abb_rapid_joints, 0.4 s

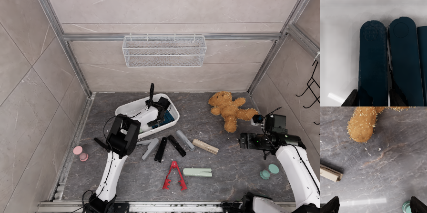R joints -12 63 51 -49 -3 -7, 265 -352 167, 48 -4 -88, -8 -100 0, 91. L joints -28 134 102 -42 -22 -49, 481 117 26, 41 21 -89, 42 -91 -2, 39. Camera -111 65 879, 64 0 -77, 0 -100 -1
T_ROB_R: MoveAbsJ [-11.6,63.0,50.7,-48.9,-3.5,-6.7], vmax, fine, tool0;
T_ROB_R: g_MoveTo 91.1;
T_ROB_L: MoveAbsJ [-28.3,134.2,102.3,-41.6,-22.2,-49.3], vmax, fine, tool0;
T_ROB_L: g_MoveTo 38.9;

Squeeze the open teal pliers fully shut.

T_ROB_R: g_MoveTo 91.3;
T_ROB_L: MoveAbsJ [-28.9,130.7,104.0,-45.1,-22.4,-49.8], vmax, fine, tool0;
T_ROB_L: g_MoveTo 39.5;
